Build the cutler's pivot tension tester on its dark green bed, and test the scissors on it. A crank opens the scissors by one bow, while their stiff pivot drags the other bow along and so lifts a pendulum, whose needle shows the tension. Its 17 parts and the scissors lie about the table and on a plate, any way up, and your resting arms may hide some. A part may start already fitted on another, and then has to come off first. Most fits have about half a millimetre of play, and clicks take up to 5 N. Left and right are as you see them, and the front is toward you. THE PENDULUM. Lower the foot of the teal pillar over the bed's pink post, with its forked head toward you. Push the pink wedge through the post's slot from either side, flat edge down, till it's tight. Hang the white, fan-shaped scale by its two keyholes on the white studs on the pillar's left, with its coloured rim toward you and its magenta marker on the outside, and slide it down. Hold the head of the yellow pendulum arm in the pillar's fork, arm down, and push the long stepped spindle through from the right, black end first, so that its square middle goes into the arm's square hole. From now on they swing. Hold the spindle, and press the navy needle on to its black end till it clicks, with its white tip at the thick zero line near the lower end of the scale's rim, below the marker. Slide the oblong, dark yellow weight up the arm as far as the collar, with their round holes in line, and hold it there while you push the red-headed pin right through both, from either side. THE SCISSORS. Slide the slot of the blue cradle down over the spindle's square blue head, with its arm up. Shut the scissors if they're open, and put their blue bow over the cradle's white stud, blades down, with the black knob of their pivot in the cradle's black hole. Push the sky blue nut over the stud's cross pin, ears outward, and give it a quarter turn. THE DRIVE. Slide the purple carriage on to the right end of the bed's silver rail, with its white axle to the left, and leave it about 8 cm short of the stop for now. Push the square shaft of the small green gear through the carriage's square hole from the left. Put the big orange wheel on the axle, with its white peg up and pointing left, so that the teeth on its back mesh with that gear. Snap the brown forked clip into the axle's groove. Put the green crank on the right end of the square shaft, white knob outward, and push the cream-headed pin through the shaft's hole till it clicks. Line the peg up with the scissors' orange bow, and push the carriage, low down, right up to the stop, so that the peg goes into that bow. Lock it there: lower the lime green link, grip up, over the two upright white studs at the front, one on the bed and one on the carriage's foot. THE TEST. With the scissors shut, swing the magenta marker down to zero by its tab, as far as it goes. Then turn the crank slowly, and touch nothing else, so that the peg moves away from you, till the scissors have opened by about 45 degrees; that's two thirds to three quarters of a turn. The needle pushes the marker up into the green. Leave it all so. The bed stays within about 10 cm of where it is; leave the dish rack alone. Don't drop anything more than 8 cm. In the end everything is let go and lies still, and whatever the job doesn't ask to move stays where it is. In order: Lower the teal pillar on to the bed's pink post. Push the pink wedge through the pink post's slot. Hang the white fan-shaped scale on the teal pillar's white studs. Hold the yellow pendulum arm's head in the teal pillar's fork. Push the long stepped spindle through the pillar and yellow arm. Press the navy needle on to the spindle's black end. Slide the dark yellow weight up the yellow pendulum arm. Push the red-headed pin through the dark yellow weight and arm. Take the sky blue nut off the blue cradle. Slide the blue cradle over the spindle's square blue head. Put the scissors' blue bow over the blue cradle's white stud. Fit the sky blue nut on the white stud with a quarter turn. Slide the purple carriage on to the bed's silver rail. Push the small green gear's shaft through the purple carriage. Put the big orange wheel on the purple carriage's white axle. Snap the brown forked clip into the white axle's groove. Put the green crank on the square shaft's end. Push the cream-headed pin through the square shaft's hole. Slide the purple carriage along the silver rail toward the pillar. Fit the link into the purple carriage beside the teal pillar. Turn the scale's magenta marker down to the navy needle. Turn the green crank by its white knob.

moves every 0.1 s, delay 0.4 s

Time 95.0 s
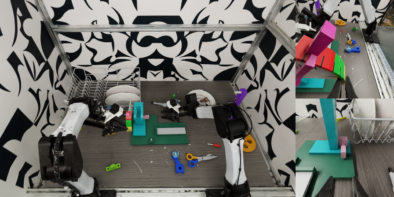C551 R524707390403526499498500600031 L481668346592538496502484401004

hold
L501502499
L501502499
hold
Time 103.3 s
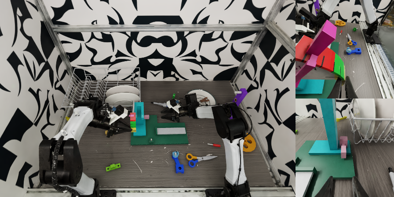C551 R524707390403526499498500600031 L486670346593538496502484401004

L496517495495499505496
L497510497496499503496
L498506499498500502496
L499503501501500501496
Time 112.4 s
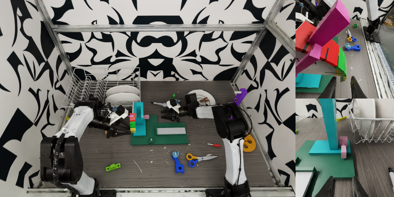C551 R524707390403526499498500600032 L484674346591542494505477403022

hold
hold
L488504496501502500500
L477508491502504500500
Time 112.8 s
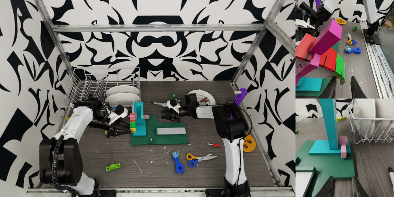C551 R524707390403526499498500600032 L485671346592539496504479402022

L467515497498498501500
L464522504494493502500
L459526513489479504500
L455530520484466505500
L449533523481456505507
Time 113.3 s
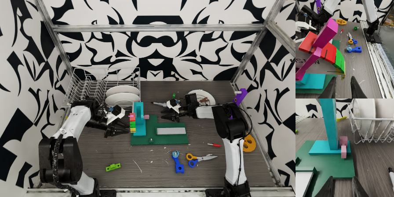C551 R524707390403526499498500600032 L481671346592538498504484401022

L445530528482450506507
L443528530482449506507
L442529531482448506500
L440530531482447505500
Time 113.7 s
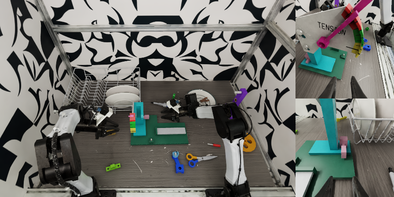C551 R524707390403526499498500600032 L468677351590539518528477407024

L437530530483445505500
L431530530484441506505
L426529529485437506505
L423529526486435507506
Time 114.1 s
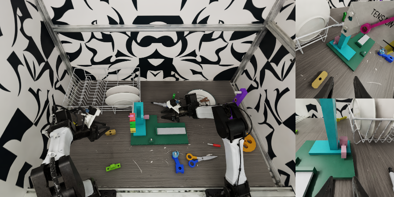C551 R524707390403526499498500600032 L453682356572548551568467435031

L422528523487434507500
L424528520487435508505
L426529517487435508500
L429530515487438508500
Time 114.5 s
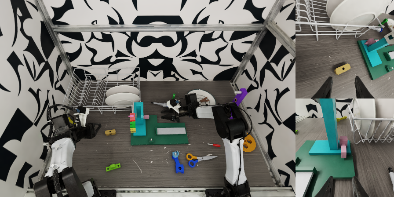C551 R524707390403526499498500600032 L435692364532563571592463491037

L432521515489440510500
L437512516492447511500
L444510513493452511500
L454510512494461510500
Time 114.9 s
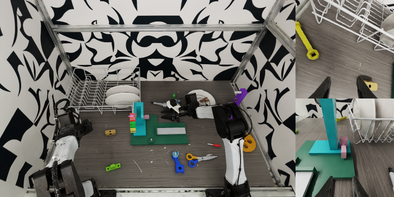C551 R524707390403526499498500600032 L422701368497575566587469539041

L462512511494469508500
L473509505495479507500
L480505498497485507500
L486503493497490507500
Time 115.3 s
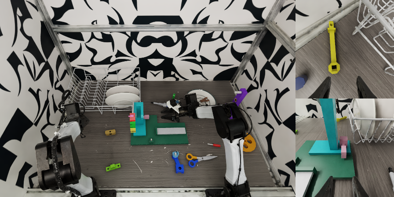C551 R524707390403526499498500600032 L408706375467581549562479576041

L488502493498492506500
L489502495498493506500
L490502496498494506500
L491502496498495506500
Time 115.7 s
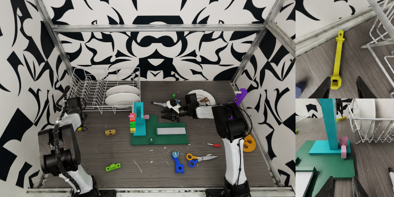C551 R524707390403526499498500600032 L402708379459582540549483586041

L492502497498496505500
L494500499499497503500
L496499500
L498498502
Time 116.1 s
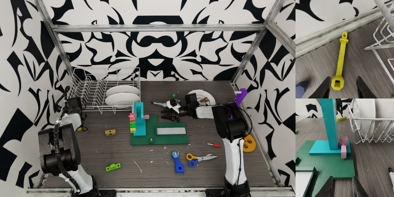C551 R524707390403526499498500600032 L401709378456582538547485587041

L499498502
hold
hold
hold
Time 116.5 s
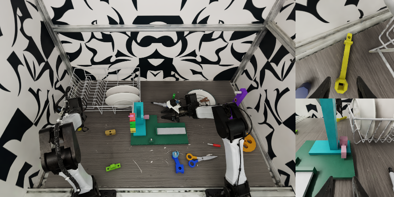C551 R524707390403526499498500600032 L400709377452581535544488589041

hold
L500504503501501500505
L499507505501502500505
L499507505
L499504503
L498506504
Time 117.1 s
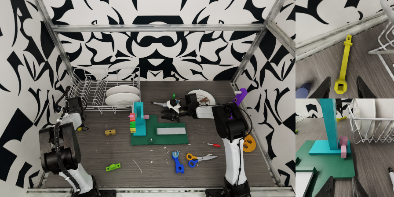C551 R524707390403526499498500600032 L399709377452580535544488589042

L496509506
L494513507
L492514508
L490512509
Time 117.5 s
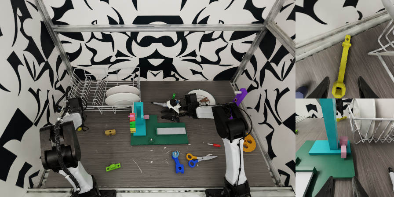C551 R524707390403526499498500600032 L399710379452580536544487589045

L490511510502502499500
L491512508
L492513506501502499500
L495509504
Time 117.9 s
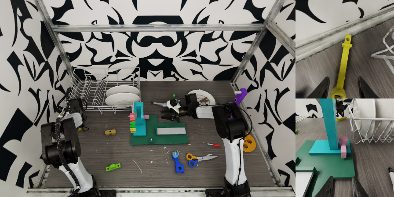C551 R524707390403526499498500600032 L397715380452580534544489589045

L498505504
L500500504
L500499503
L500500502
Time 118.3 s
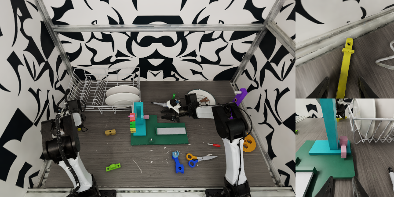C551 R524707390403526499498500600032 L394720381451580534544489589045

hold
hold
L500501500500501499460
L500501500500500499460
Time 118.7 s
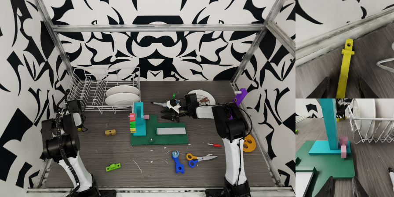C551 R524707390403526499498500600032 L394719382451580535544488589045

L500501500500500500475
L500501499500500500488
L500501499500500500488
L500500499500500500488
